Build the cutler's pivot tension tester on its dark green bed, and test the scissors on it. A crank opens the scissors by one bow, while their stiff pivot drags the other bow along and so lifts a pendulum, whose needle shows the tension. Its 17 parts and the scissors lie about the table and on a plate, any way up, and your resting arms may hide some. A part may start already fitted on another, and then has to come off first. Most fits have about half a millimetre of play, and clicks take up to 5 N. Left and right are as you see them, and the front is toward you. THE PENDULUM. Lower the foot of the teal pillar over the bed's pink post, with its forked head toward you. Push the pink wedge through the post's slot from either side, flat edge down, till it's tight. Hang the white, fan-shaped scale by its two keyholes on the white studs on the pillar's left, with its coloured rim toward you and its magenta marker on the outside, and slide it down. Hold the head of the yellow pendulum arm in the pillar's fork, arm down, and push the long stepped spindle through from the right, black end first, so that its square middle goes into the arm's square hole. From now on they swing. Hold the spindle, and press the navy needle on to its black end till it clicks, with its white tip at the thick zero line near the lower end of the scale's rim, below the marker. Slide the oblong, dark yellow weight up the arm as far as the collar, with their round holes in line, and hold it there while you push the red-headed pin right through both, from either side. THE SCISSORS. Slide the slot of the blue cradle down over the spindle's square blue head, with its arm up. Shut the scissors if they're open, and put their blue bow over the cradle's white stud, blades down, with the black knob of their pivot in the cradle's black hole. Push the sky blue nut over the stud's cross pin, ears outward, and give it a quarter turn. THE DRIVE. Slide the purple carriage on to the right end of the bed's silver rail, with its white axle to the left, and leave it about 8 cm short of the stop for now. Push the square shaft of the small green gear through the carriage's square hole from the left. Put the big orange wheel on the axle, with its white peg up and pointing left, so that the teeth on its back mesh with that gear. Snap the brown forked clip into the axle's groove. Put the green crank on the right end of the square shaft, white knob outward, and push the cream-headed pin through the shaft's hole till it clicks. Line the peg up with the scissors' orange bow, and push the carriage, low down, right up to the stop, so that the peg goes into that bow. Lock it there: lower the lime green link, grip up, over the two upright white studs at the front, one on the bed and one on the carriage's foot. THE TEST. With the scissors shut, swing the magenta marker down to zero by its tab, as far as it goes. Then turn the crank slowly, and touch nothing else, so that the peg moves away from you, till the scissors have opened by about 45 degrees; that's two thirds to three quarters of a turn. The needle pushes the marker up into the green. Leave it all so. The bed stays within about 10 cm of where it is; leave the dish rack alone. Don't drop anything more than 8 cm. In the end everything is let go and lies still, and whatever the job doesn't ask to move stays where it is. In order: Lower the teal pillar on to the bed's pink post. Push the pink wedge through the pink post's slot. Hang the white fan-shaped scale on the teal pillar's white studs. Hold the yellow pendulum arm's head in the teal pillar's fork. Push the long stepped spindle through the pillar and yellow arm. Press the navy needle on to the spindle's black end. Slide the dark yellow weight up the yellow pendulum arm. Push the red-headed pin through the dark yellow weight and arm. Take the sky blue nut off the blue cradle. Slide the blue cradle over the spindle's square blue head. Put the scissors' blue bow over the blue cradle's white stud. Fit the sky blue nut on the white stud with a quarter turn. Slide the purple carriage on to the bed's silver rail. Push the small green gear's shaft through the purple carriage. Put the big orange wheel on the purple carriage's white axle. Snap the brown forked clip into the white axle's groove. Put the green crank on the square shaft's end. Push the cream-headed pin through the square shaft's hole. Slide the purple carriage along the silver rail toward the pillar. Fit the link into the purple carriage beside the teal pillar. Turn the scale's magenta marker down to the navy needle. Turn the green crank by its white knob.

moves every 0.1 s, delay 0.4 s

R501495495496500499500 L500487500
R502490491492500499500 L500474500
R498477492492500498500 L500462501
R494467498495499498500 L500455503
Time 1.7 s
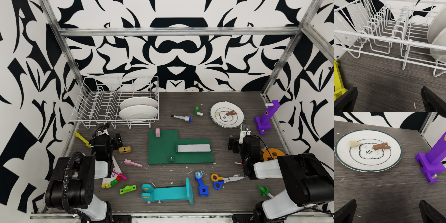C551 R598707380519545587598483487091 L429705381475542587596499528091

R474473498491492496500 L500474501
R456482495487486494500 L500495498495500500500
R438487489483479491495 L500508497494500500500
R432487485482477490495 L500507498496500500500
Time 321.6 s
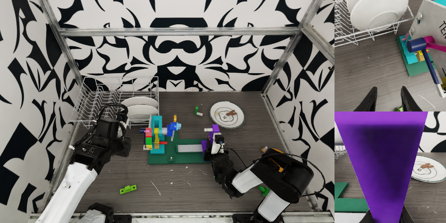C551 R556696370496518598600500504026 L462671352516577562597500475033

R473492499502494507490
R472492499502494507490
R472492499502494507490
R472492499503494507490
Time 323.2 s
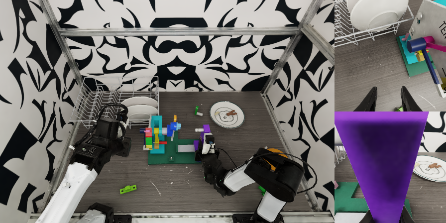C551 R547696370497518598600500503026 L462671352516577562597500475033

R491498499
R492498499
R493498499
R495498500
R495498500
R496498500
R496498500
R496498500
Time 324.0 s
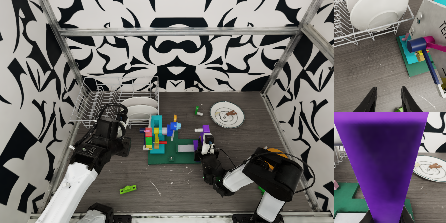C551 R546696370497517598600500503026 L462671352516577562597500475033

R496498500
R498499500500499501490
R499500499499499500490
R499500499499499500519
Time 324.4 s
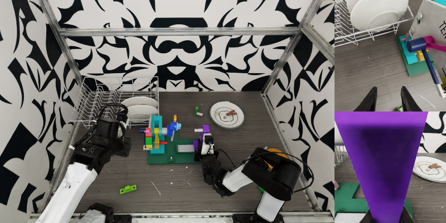C551 R546696370497517599600500503026 L462671352516577562597500475033

R499500499499499500519
R501503499498500498515
R510517497494501491500
R511523497492501489500
R511523497492501488500
R511524496492501488500
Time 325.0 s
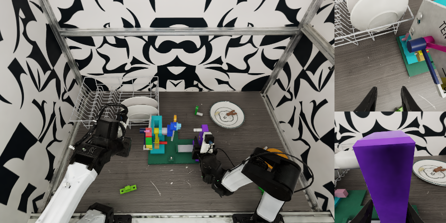C551 R543691370495510599600509505043 L462671352516577562597500475033

R510524497492501488500
R509524497492501489500
R509523497492501489500
R508521498493502490500
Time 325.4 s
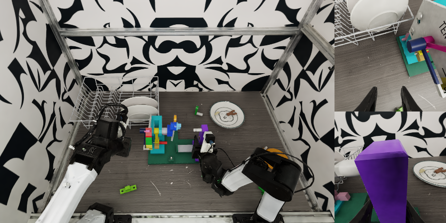C551 R543690370494509599599510505044 L462671352516577562597500475033

R507516499495502492500
R506510500497503495500
R505506501498502497500
R505504501
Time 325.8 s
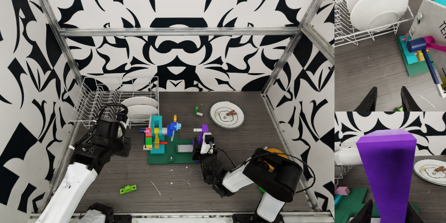C551 R543694369493514599600505507044 L462671352516577562597500475033

R503501501
hold
hold
hold
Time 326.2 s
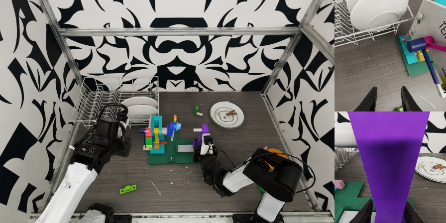C551 R544696369494517598600501506044 L462671352516577562597500475033

hold
hold
R504499487500502500500
R509498475500505499500
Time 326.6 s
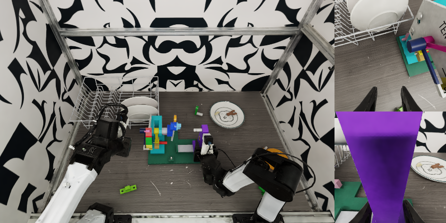C551 R545696369495517598600500505044 L462671352516577562597500475033

R514499466499504498500
R515498464499504499500
R531508467494506497500
R543519468489508495500
R564521463483516496500
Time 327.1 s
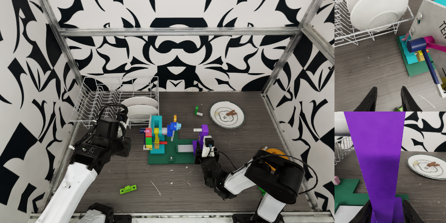C551 R547696364497518598600498503044 L462671352516577562597500475033

R577521457478522497500
R577513454475530505500
R580511451470536509500
R569506453469540515500
